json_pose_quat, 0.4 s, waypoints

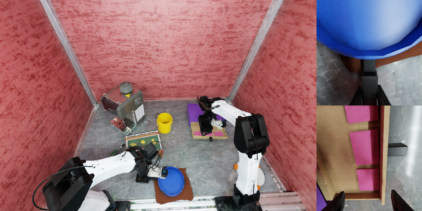R 386 -229 75, 1 -1 -100, -100 8 -1, 61. L 135 119 28, -4 -18 -98, -98 17 1, 18. Camera -99 62 803, 70 -1 -71, -4 -100 -2
{"right": {"position": [0.386, -0.229, 0.075], "rotation": [0.000, 0.677, -0.736, 0.004], "gripper": 0.061}, "left": {"position": [0.135, 0.119, 0.028], "rotation": [0.071, 0.640, -0.763, 0.056], "gripper": 0.018}}

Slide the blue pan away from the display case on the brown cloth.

{"right": {"rotation": [0.001, 0.678, -0.735, 0.004], "gripper": 0.062}, "left": {"position": [0.135, 0.106, 0.028], "rotation": [0.067, 0.664, -0.742, 0.059], "gripper": 0.000}}
